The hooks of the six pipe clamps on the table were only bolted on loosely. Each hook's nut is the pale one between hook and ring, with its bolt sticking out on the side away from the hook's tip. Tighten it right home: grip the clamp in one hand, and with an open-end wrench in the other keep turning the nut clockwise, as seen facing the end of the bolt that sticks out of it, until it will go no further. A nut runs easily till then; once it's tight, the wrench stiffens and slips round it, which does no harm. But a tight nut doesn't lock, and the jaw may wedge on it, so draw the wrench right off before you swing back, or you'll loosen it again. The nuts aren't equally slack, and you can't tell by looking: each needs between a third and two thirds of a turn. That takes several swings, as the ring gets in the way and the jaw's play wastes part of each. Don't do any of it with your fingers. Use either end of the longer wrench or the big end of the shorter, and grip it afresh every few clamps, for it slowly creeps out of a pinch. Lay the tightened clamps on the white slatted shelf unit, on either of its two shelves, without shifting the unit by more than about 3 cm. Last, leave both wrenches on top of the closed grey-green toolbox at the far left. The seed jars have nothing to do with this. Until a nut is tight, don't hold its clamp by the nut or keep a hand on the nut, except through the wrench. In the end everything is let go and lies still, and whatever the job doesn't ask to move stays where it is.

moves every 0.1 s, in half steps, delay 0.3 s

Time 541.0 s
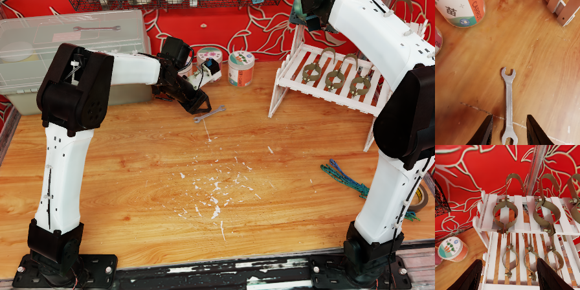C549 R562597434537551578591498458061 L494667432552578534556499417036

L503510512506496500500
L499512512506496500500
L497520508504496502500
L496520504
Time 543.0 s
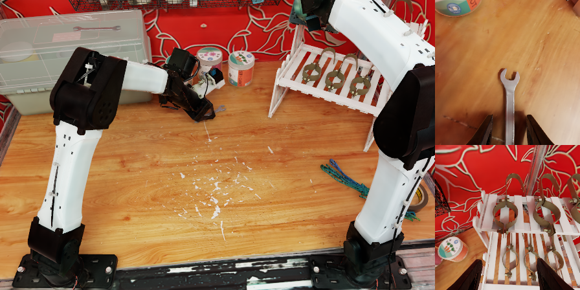C549 R562597434537551578591498458061 L496675433551578536558499419036

L500502500
L500504500
L500506500
L500508500
L500508500
L500508500500500500463
L500508498500500500463
L500508498498500500485
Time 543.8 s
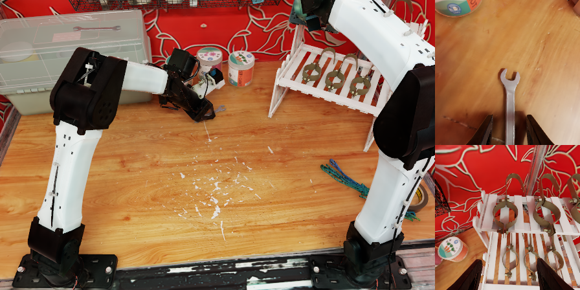C549 R562597434537551578591498458061 L496675433551578536558500419036

L500506498498500500492
L500506498498500500492
L500506498498500500492
L500506498
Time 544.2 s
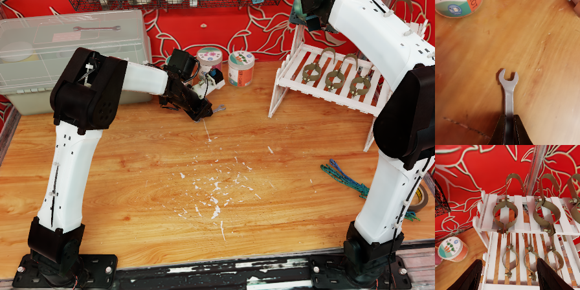C549 R562597434537551578591498458061 L496675434551578537558500419009

L500506498
L500506498
L500506498
L500506498
L500506496
L498506498
L498506496
L498506496
L498506498
L498506496
L498506496
L498506496
L496498496
L495490494
L489470491
L485450487
L468424479500496500492
L452398472500490500492
L422372474504478498492
L402350490514468495491
L425366506518472495491
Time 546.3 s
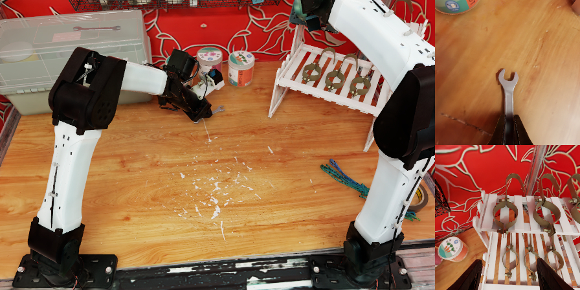C549 R562597434537551578591498458061 L495675431551579535558498419009

L417366511522466496491
L405374504522462496491
L382368492520454496491
L407376506522462496491
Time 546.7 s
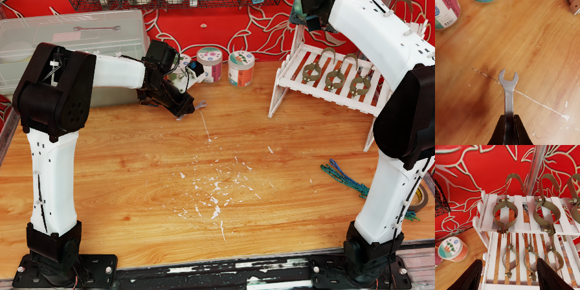C549 R562597434537551578591498458061 L482664426546580539568497426009

L407368510526460496491
L402376500524458498491
L381372488522452498491
L404384496522462498491
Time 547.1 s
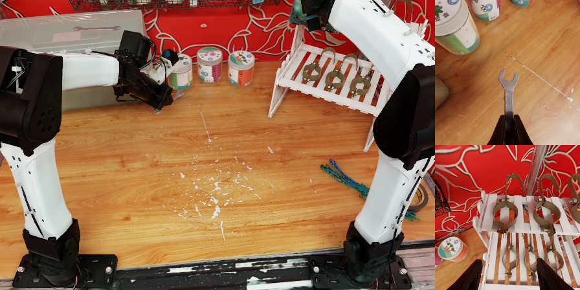C549 R562597434537551578591498458061 L467654424538578550580499440009

L400380496522460498491
L397384488520458500491
L377378478520450500491
L401390484520460500491
